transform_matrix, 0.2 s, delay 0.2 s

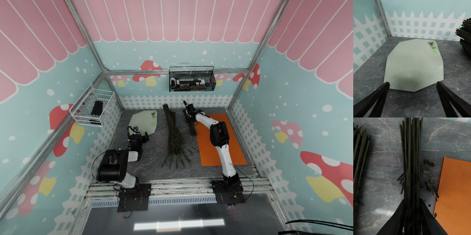R 539 -103 44, 45 8 -89, 17 -98 0, 27. L 384 319 84, 91 14 -38, 16 -99 1, 93. Camera -126 55 884, 65 -4 -76, -5 -100 2
right matrix: 0.874 0.174 0.453 0.539 0.156 -0.985 0.078 -0.103 0.460 0.002 -0.888 0.044; gripper: 0.027
left matrix: 0.373 0.161 0.914 0.384 0.074 -0.987 0.144 0.319 0.925 0.014 -0.380 0.084; gripper: 0.093

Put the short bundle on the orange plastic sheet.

right matrix: 0.871 0.130 0.474 0.531 0.114 -0.992 0.061 -0.168 0.478 0.001 -0.878 0.056; gripper: 0.000
